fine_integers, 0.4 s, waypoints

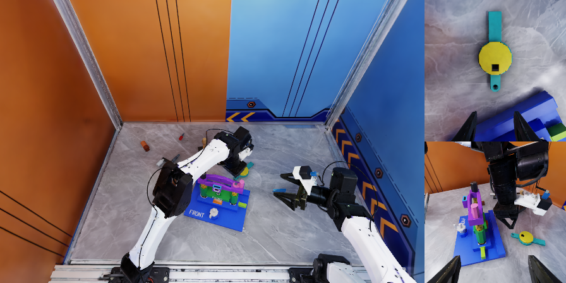R 247 -179 205, 45 86 -25, 88 -47 0, 73. L 388 -36 81, 18 -18 -97, -72 -69 0, 44. Camera -135 49 872, 66 1 -75, 1 -100 -1
24662,-17903,20487,-17783,-10729,-13857,7323,38845,-3606,8099,27787,-11894,3606,4374

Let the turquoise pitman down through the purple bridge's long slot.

24662,-17903,20487,-17783,-10729,-13857,7280,40161,-4874,2789,27784,-11865,3275,4352
